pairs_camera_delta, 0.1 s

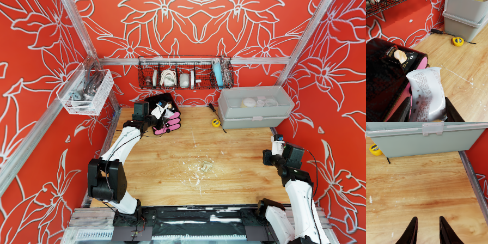R 436 156 794, 9 -17 98, 99 7 -8, 31. L -101 -25 858, 53 -18 83, 73 58 -35, 39. Camera 874, -1 -64 -77

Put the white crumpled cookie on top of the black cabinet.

R: position x=+0 y=+0 z=+0 grip=-1 | L: position x=-56 y=-42 z=+28 rotation rx=+5.0 ry=+1.7 rz=+1.3 grip=-1
